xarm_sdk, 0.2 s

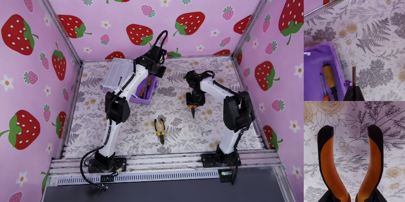R 309 -193 64, -1 -1 -100, -11 -99 1, 47. L 489 -5 172, 48 -30 -82, -54 -84 0, 4. Camera -166 48 971, 50 0 -87, -4 -100 -3
right.set_servo_cartesian([308.6, -193.1, 64.2, 179.6, 0.8, -6.1])
right.set_gripper_position(427)
left.set_servo_cartesian([489.0, -4.8, 172.0, -179.7, -34.5, -32.6])
left.set_gripper_position(34)

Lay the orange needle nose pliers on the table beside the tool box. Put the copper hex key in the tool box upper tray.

right.set_servo_cartesian([364.6, -240.1, 65.9, 179.5, 1.3, -1.2])
right.set_gripper_position(372)
left.set_servo_cartesian([483.6, 70.9, 215.4, -179.4, -31.9, -29.8])
left.set_gripper_position(0)
